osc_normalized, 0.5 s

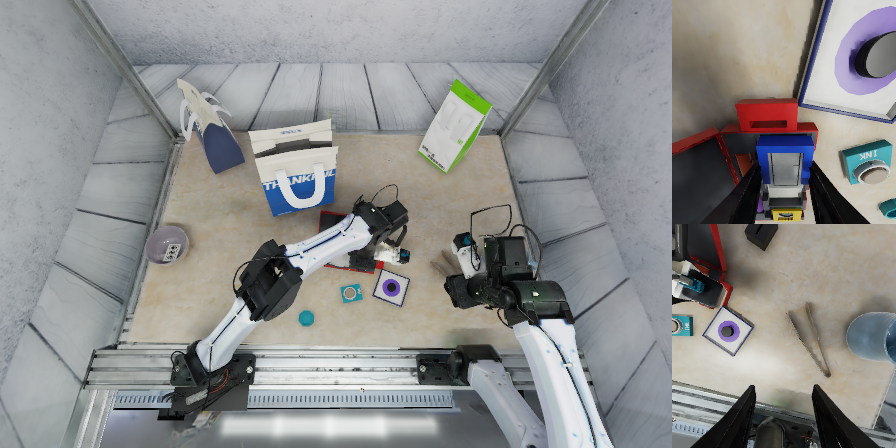R 177 -288 145, 33 8 -94, 25 -97 1, 56. L 276 -73 29, -2 0 -100, -99 17 2, 44. Camera 0 0 850, 43 0 -90, 0 -100 0

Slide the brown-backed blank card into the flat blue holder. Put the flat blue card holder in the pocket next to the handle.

[0.000, 0.000, 0.000, 0.000, 0.000, 0.000, -0.24, -0.011, 0.016, -0.089, 0.028, 0.024, -0.008, 1.00]
